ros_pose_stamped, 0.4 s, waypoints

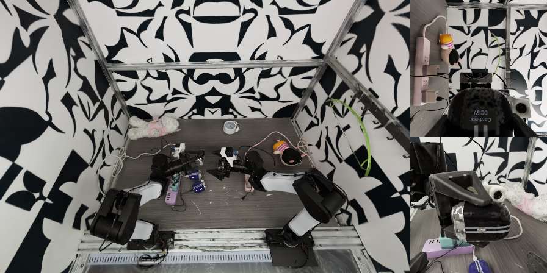R 284 31 204, 24 97 -4, 97 -24 -1, 97. L 302 87 210, 39 -92 0, 2 0 100, 57. Camera -121 67 901, 62 -1 -78, -1 -100 0
right_pose: {position: {x: 0.2843, y: 0.0306, z: 0.2041}, orientation: {x: -0.573, y: -0.441, z: -0.542, w: 0.429}}
right_gripper: {position: 0.0966}
left_pose: {position: {x: 0.3017, y: 0.0869, z: 0.2100}, orientation: {x: 0.692, y: 0.149, z: 0.135, w: 0.693}}
left_gripper: {position: 0.0570}

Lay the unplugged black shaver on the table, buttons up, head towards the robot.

right_pose: {position: {x: 0.3043, y: 0.0827, z: 0.2085}, orientation: {x: -0.564, y: -0.432, z: -0.558, w: 0.429}}
right_gripper: {position: 0.0970}
left_pose: {position: {x: 0.3017, y: 0.0869, z: 0.2094}, orientation: {x: 0.693, y: 0.150, z: 0.134, w: 0.693}}
left_gripper: {position: 0.0396}
